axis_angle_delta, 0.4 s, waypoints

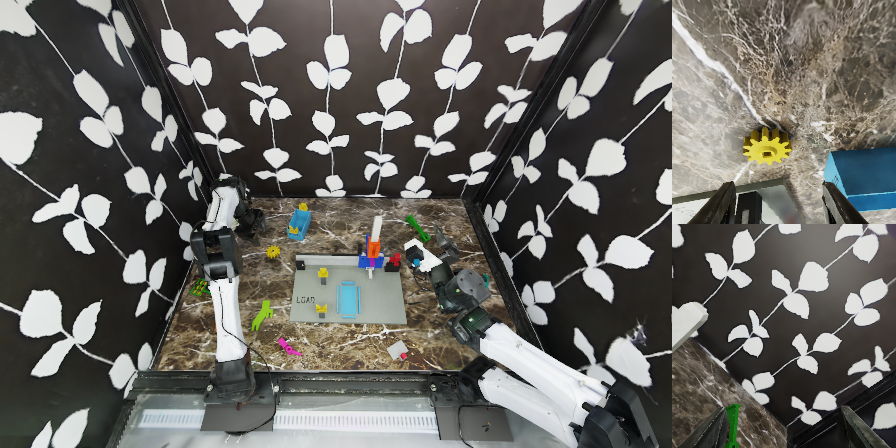R 311 -176 304, 98 20 10, 6 -67 74, 69. L 473 336 85, 2 -28 -96, 97 -21 8, 55. Camera -124 59 883, 63 0 -77, 1 -100 1

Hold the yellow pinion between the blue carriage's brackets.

right position: 0.0 0.0 0.0; rotation: 0.65 0.76 0.06 0.3; gripper: 6.9
left position: -1.3 0.2 -1.0; rotation: 0.21 0.94 0.29 4.4; gripper: 5.5
